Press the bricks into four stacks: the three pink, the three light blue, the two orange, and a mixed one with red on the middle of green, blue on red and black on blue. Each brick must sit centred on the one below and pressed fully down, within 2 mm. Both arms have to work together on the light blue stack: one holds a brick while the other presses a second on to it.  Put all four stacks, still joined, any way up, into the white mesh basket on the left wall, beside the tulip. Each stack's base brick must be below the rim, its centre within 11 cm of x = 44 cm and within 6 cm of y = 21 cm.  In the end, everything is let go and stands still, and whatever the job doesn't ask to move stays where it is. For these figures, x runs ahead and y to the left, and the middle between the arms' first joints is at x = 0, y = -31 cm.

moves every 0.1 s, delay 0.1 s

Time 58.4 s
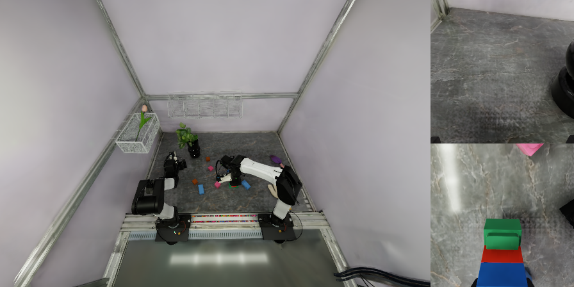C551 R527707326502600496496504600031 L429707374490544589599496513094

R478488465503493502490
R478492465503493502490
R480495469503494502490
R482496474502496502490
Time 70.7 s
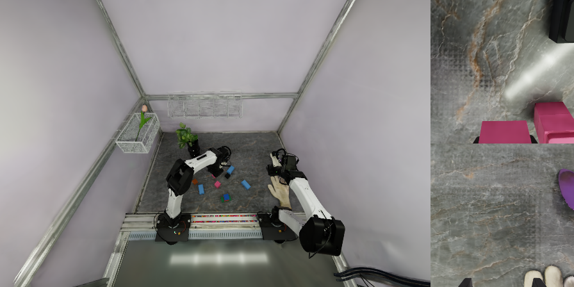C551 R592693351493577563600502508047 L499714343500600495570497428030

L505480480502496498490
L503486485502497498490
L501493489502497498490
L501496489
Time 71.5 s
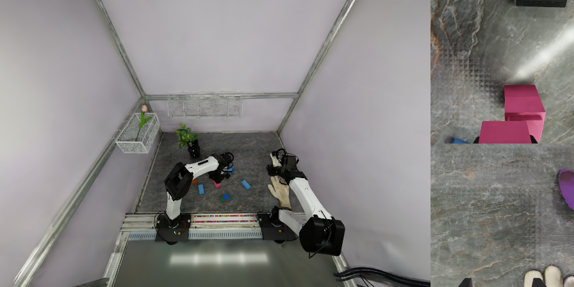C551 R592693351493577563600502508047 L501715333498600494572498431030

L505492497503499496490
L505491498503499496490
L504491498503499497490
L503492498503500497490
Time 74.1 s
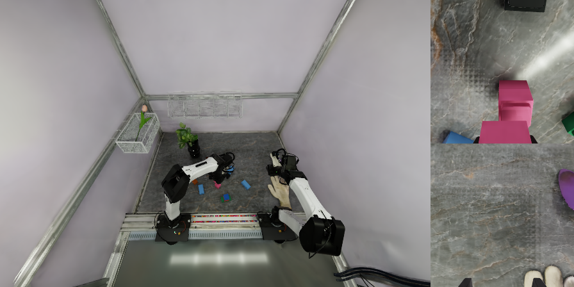C551 R592693351493577563600502508047 L503710332501600498574498432030

L503508497
L502509497
L501509497
L501507499
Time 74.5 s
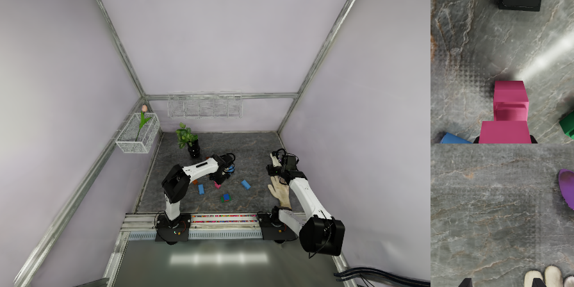C551 R592693351493577563600502508047 L503711331501600498574498432030

L501507499
L501506499
L500506499
L500506499
L500506499
L500505499
L500504500
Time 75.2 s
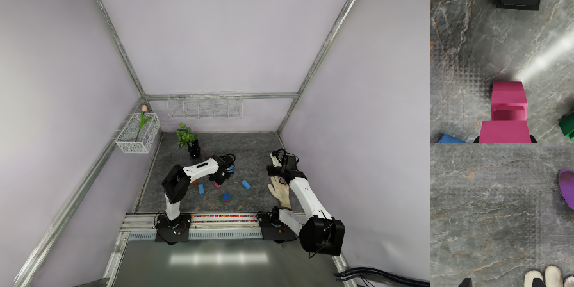C551 R592693351493577563600502508047 L504712331502600498574498432030

L500504500
L499504500
L499504500
L499503499
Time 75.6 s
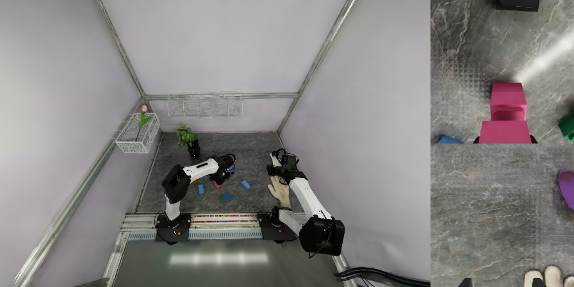C551 R592693351493577563600502508047 L504712331502600498574498432030

L499503500
hold
hold
hold
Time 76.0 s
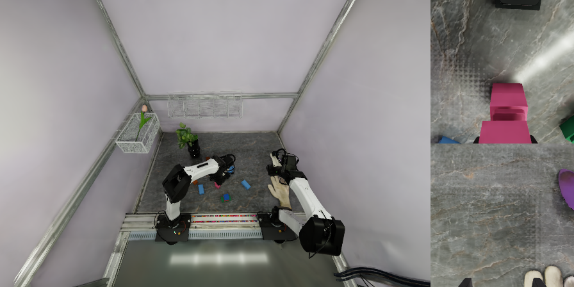C551 R592693351493577563600502508047 L504713331501600498574498432030

hold
L501502499
L502504498500499500490
L502506498
L503506498
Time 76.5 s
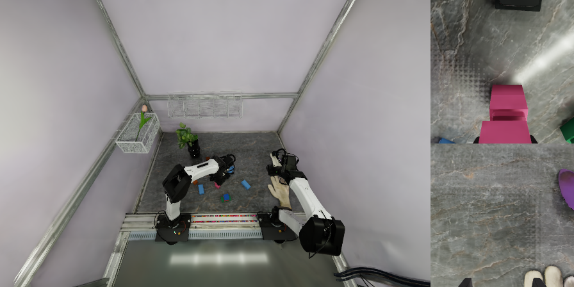C551 R592693351493577563600502508047 L504714331501600498574498433030

L503505499
L503505499
L502503499
L502502499
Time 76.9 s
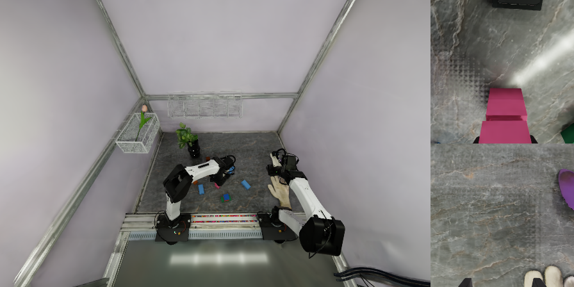C551 R592693351493577563600502508047 L504715330501600498574498433030

hold
hold
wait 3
L500499499
L500496499
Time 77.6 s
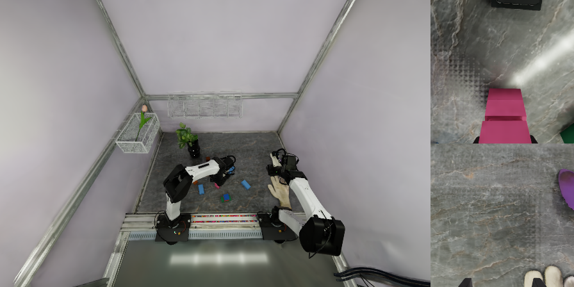C551 R592693351493577563600502508047 L504716330501600498574498433030

L498493502
L496492505
L497491505
L497491505
L498492503
L499493502
L500494501
L501495500
L501495501
L501496501
L501497500
L501498500
L501498500
L501499500
hold
L500500500
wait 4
L499502499499501501490
L498503499
L497506498499501502490
L497508497498501502490
L497509497498501502490
L496511496497501503490
L495514496497501504490
L495514495497501504490
L495514496497501503490
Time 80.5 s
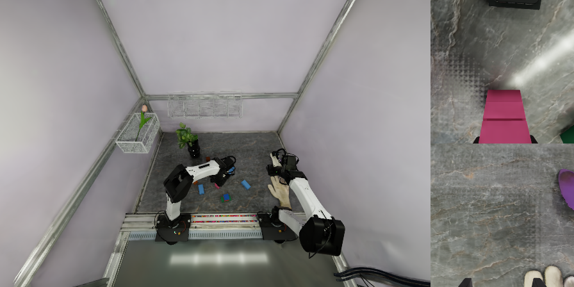C551 R592693351493577563600502508047 L504716330501600498574498433030

L494513495497501503490
L494513495497501504490
L493513495497501504490
L493513495497501504490
L494513494496501504490
L494513494496501504490
L494513494497501504490
L494513495497501504490
L494513495497501504490
L494513495496501504490
L494513494496501504490
L494513494496501504490
L494513495497501504490
L494513495497501504490
L497505498498501502490
L500497500500501500490
L499486500501500499490
L498474501501499498490
L488456504505495495490
L479438507509491492490
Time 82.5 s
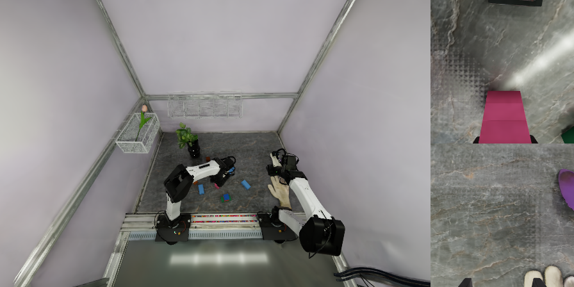C551 R592693351493577563600502508047 L503716329500600497575498433031

L468426513515487488490
L456427515516484488490
L448437514515484491490
L446443514515484493490
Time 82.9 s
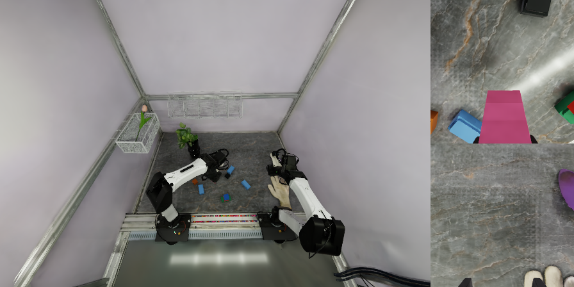C551 R592693351493577563600502508047 L496696332513599510581496442031

L446444514516484494490
L446443514517484494490
L446441514518485495490
L446440514519485495490
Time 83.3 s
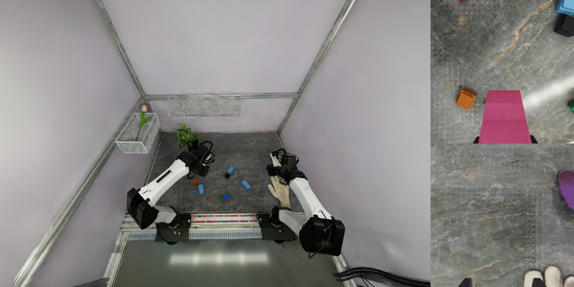C551 R592693351493577563600502508047 L478679337517594529591496459031

L447436515520486495490
L448433516522487496490
L448431515522488497490
L449432514522488498490
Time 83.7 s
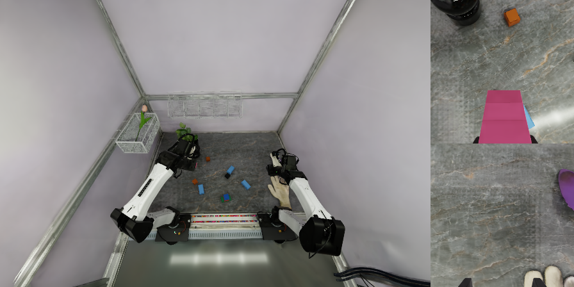C551 R592693351493577563600502508047 L464665341516588545596496474031

L449432513522488499490
L451433511523489499490
L451432510523489500490
L452430510524490501490
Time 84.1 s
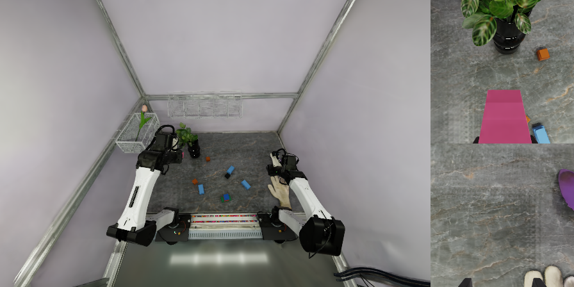C551 R592693351493577563600502508047 L446649347507579561600497492031

L453428511525491502490
L454428512525491503490
L456430514524491504490
L457429515524491505490
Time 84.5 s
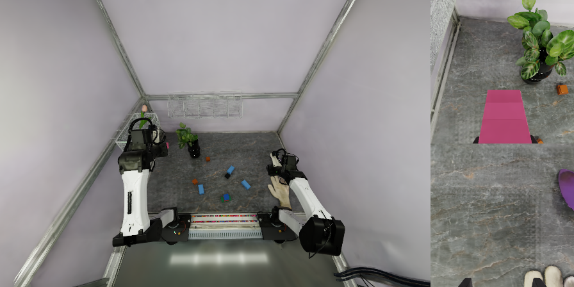C551 R592693351493577563600502508047 L430633350496567574600497508031

L463434513522494505490
L469440510519497506490
L483454506514501506490
L494465502511503505490
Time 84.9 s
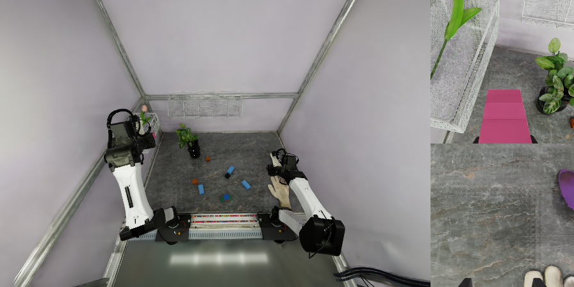C551 R592693351493577563600502508047 L417620354487556582598496519031

L501474499509503505490
L501476497508502505490
L500477497508502505490
L500477497508502505490
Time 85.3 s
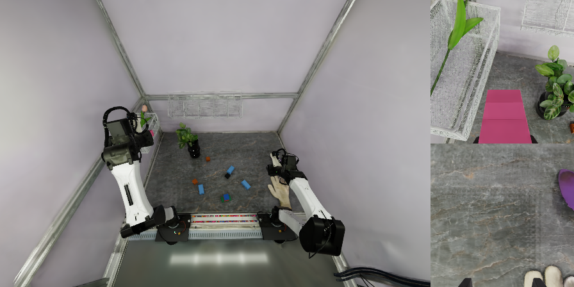C551 R592693351493577563600502508047 L416618355488555583598496517031

L500479497508501504490
L500483498506500503490
L500488498505500502490
L500492499503500501490
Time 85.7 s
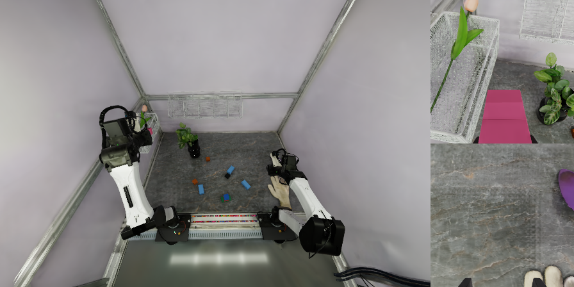C551 R592693351493577563600502508047 L416613355487549586599498516031

L499498500
hold
L499502501
L500503501
